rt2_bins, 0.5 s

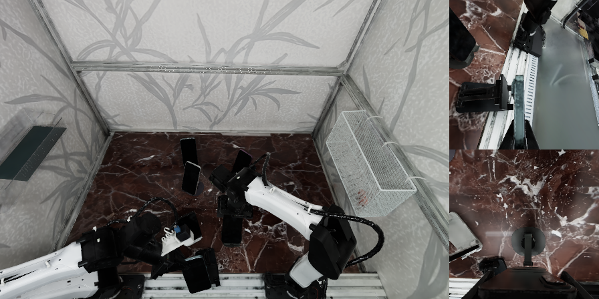R 210 -97 138, 10 4 -99, -4 -100 -4, 71. L 35 50 179, -15 -78 -60, -88 -17 44, 8. Camera -116 -47 886, 64 -2 -77, 0 -100 2

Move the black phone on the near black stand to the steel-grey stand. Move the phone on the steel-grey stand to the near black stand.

0 127 129 126 126 129 128 98 130 122 118 136 130 127 255
